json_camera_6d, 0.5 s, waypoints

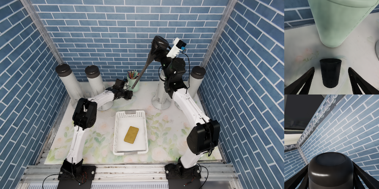R 95 -260 663, -25 -94 23, 74 -3 68, 86. L -125 -6 1072, 29 2 96, 94 19 -29, 85. Camera 881, 1 -64 -77
{"right": {"position": [0.095, -0.260, 0.663], "rotation": [0.628, -0.339, -0.701, 0.737, -0.030, 0.675], "gripper": 0.086}, "left": {"position": [-0.125, -0.006, 1.072], "rotation": [0.187, -0.982, -0.036, 0.938, 0.190, -0.289], "gripper": 0.085}}

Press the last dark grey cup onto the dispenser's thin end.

{"right": {"position": [0.095, -0.260, 0.663], "rotation": [0.628, -0.339, -0.701, 0.737, -0.030, 0.675], "gripper": 0.044}, "left": {"position": [-0.124, 0.010, 1.092], "rotation": [0.196, -0.981, -0.012, 0.940, 0.191, -0.284], "gripper": 0.086}}
